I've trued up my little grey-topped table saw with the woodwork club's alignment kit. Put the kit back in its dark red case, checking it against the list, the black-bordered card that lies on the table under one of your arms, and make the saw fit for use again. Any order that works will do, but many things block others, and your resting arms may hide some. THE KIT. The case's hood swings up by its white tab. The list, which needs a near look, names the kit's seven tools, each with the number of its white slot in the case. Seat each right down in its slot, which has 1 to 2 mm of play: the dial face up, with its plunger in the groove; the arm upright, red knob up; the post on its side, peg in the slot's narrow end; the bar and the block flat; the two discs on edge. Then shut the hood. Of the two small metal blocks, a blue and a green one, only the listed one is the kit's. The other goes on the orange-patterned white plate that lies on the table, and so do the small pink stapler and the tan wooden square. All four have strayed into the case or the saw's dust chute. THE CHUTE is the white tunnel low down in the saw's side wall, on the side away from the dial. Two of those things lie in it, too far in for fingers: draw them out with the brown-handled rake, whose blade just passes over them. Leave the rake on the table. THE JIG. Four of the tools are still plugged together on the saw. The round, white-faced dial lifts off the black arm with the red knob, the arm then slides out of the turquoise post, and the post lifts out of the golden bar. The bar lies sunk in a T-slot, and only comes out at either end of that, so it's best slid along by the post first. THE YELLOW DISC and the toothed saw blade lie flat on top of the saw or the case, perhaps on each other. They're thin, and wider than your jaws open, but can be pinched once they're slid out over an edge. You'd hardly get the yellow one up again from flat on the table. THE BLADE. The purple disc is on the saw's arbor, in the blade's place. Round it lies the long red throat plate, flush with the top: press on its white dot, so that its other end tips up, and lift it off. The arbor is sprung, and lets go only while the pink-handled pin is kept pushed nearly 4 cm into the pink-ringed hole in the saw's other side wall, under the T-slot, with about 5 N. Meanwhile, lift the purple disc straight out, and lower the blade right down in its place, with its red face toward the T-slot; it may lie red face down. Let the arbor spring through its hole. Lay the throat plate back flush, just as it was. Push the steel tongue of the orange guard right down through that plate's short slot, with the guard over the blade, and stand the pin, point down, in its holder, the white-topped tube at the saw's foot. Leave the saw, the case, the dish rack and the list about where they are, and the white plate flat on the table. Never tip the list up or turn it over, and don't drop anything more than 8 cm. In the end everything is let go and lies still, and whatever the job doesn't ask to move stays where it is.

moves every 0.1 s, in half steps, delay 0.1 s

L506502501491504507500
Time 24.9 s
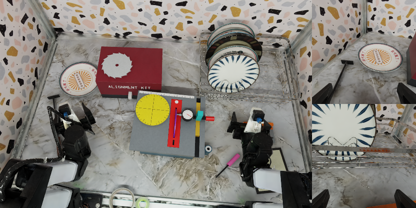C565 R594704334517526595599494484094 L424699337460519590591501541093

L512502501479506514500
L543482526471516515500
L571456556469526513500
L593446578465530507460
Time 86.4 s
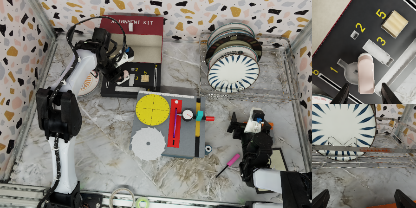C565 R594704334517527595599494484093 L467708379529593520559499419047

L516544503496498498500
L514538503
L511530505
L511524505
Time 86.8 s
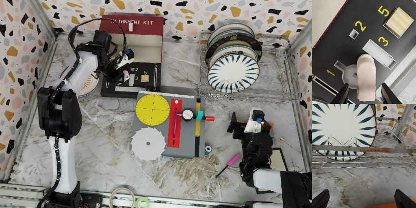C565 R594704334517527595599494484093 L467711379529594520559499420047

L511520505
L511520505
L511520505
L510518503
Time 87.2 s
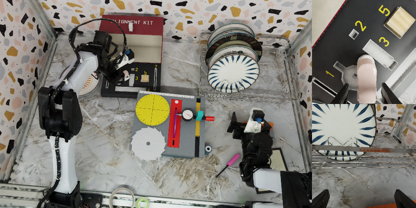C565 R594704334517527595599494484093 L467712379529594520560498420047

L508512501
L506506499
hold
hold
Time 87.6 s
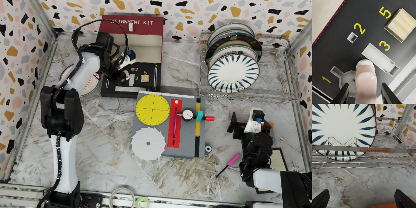C565 R594704334517527595599494484093 L469714380530593520560498420047

L498502498
L498502496
L498502496
L498502496
hold
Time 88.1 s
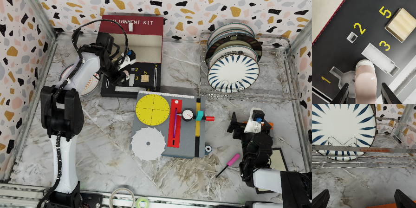C565 R594704334517527595599494484093 L469714379530593520560498420047

hold
hold
L500500500500500500460
L500500500500500500460
L500500500500500500472
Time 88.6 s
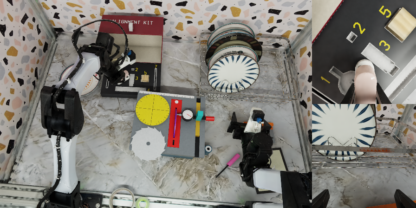C565 R594704334517527595599494484093 L469714379530593519560497420028

L500498500500500500474
L500498500500500500474
L500500500500500500474
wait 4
L497484490496500502490
L496468478490500503490
L492446483492494503490
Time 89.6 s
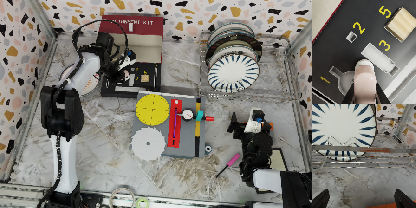C565 R594704334517527595599494484093 L468714379530594519560497420027

L489428491494490503490
L449422491496466502490
L408424484496444504490
L357438477497426508490
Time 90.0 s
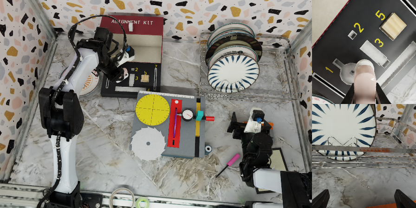C565 R594704334517527595599494484093 L467708377529594516565493424027

L320440484501414510490
L306454506511416511490
L310470525519424512490
L335496541523442510490
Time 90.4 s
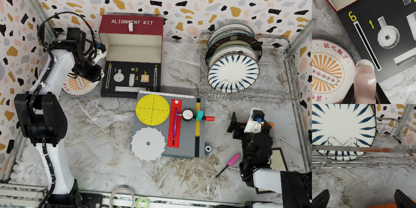C565 R594704334517527595599494484093 L441704374518596521589493456027

L354508554525454510490
L385516557525468510490
L405532557521478508490
L433554540511486507490
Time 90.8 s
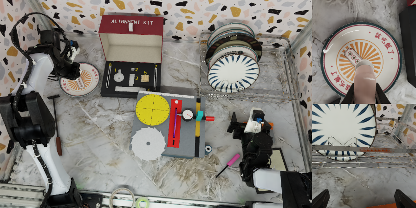C565 R594704334517527595599494484093 L419707379510594533597498477027

L452564528505490506490
L469554515503494506490
L479538512505496506490
L483526508503496506490
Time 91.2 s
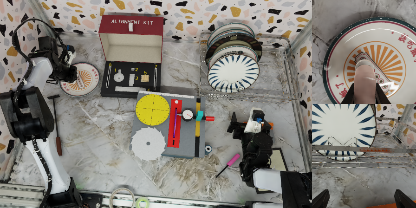C565 R594704334517527595599494484093 L414718381509594532598497481027

L482520506503496506490
L482514506503496506490
L484508503503496506490
L482502506503496506490
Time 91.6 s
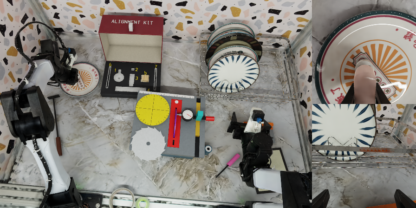C565 R594704334517527595599494484093 L414721381509594532598497481027

L482502506503496506490
L482502506501496506490
L484502503501496506490
L484502503500496504490
L486502503
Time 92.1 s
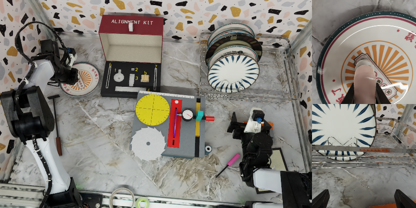C565 R594704334517527595599494484093 L414721381508594533598498482027

L488502503
L494502503
hold
hold
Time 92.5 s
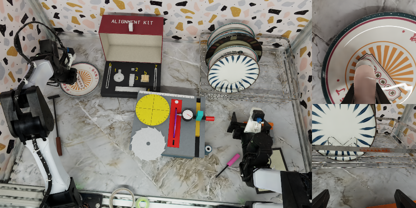C565 R594704334517527595599494484093 L413721382507594533598499483027

L500502500500500500514
L500502498500500500510
L500502498500500500509
L504496498
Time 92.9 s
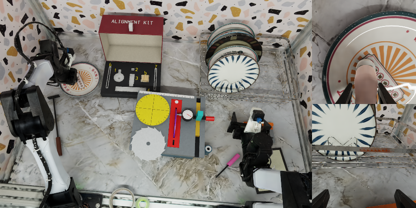C565 R594704334517527595599494484093 L412722382506594533599500483037

L504492500
L504492500
L504492500
L504494500
L504494500
L504492502
L504490504
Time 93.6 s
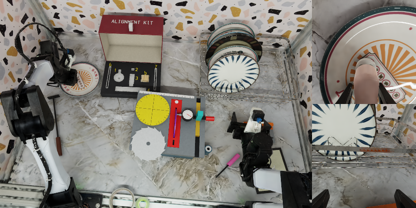C565 R594704334517527595599494484093 L412723381506595532599500483037

L502488504
L504488504
L504490502
L502490502
L502490502
L502490502
L502494502
hold
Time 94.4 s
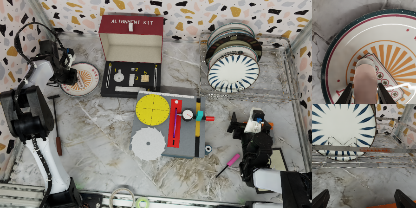C565 R594704334517527595599494484093 L412721382506594533599499483037

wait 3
L501484488494500501500
L502466476490500499500
L505442469492498499500
L509418471496494500500
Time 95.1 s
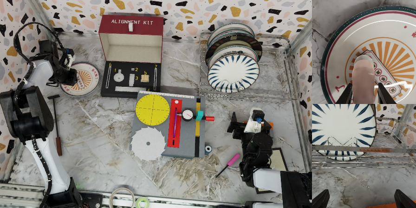C565 R594704334517527595599494484093 L413720380507595531599499483037

L537396468504490504500
L563386464509486507500
L599388465513486509511
L621402467513484507511
